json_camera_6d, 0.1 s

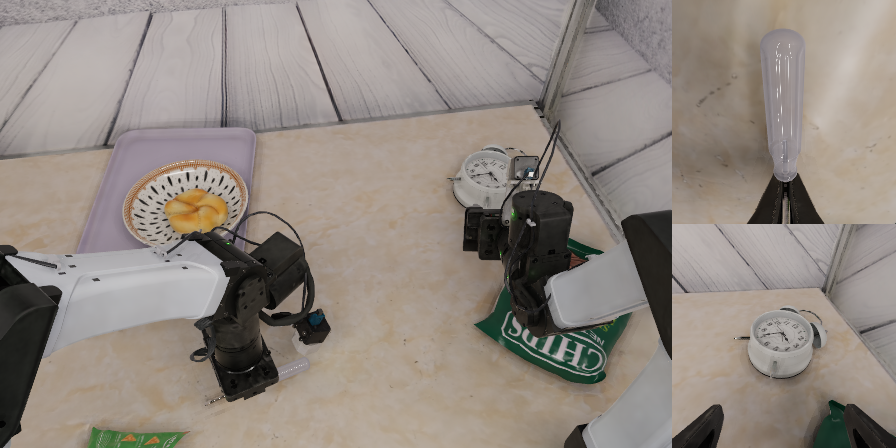R 256 -19 834, 10 -46 88, 99 1 -11, 88. L -118 211 729, -3 68 73, 43 67 -60, 4. Camera 718, 0 -66 -75
{"right": {"position": [0.256, -0.019, 0.834], "rotation": [-0.047, -0.888, -0.458, 0.993, 0.006, -0.114], "gripper": 0.088}, "left": {"position": [-0.118, 0.211, 0.729], "rotation": [0.901, -0.302, 0.310, 0.432, 0.670, -0.603], "gripper": 0.004}}

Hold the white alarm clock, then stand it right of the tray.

{"right": {"position": [0.256, -0.019, 0.834], "rotation": [-0.047, -0.887, -0.459, 0.993, 0.007, -0.114], "gripper": 0.088}, "left": {"position": [-0.117, 0.197, 0.729], "rotation": [0.981, -0.134, 0.139, 0.193, 0.734, -0.651], "gripper": 0.000}}
